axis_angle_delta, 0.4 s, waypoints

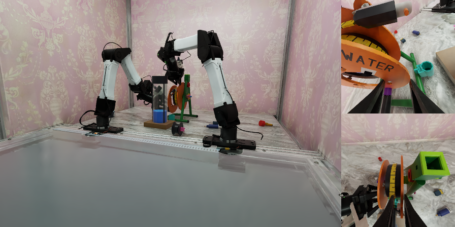R 341 20 229, 70 -4 -71, -6 -100 0, 20. L 337 83 96, 12 -94 -32, -84 7 -54, 49. Camera -796 -343 273, 92 33 -19, 34 -94 0

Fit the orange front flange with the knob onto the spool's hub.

right position: 0.1 -0.6 0.5; rotation: -0.83 -0.41 -0.39 1.6; gripper: 1.9
left position: 1.1 -0.2 1.4; rotation: -0.29 -0.96 0.01 4.7; gripper: 0.6
